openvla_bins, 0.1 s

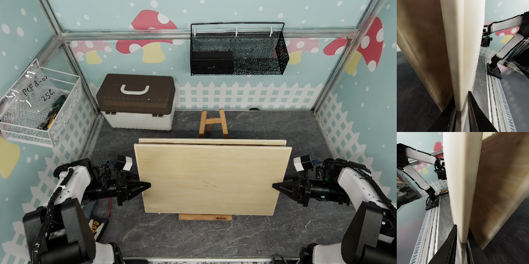R 249 164 729, -95 -8 30, 30 -52 80, 15. L -167 165 737, 95 -6 32, 30 53 -79, 17. Camera 880, 0 -64 -77

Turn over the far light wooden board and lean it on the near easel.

128 130 129 128 128 128 28 128 129 128 128 128 128 28
